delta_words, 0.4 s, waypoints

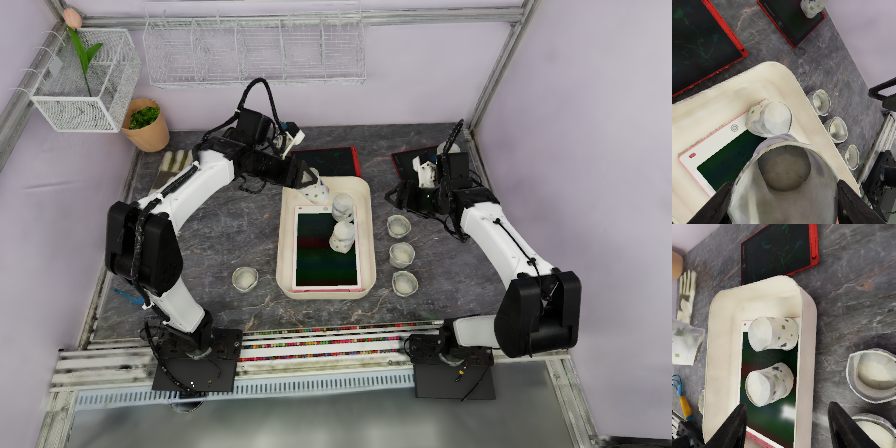R 170 735 495, -54 70 47, 81 59 7, 57. L -63 707 535, 70 68 23, 68 -53 -50, 61. Camera 916, 2 87 50, 100 -2 0

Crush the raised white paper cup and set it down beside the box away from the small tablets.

R left 33 up 11 away 8 tipnear 1 cw 2 tipleft 19 close 17 L right 6 up 14 near 5 tipnear 7 ccw 9 tipright 20 close 4
